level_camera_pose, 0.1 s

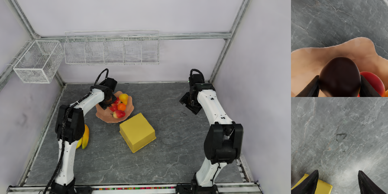R 238 727 520, 0 95 31, 75 21 -63, 66. L -256 826 626, -21 89 41, 69 -16 71, 60. Camera 892, 0 77 63, 100 1 0
R560682380500595531575521437066 L436706407479589541569484571060

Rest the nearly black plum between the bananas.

L434708406478589539569486571052
